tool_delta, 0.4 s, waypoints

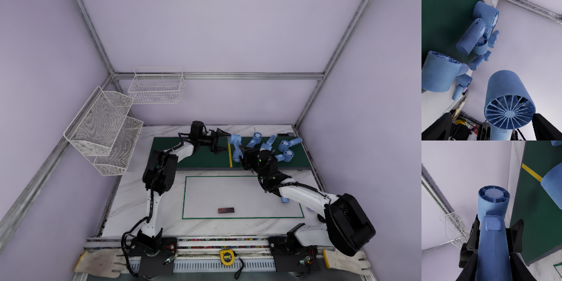R 155 687 498, -46 26 85, -5 95 -32, 35. L 93 723 578, 97 22 10, 16 -91 38, 82. Camera 894, 1 78 63, 100 -1 0

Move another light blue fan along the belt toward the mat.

R494502499499497499487 L499513521499502501501
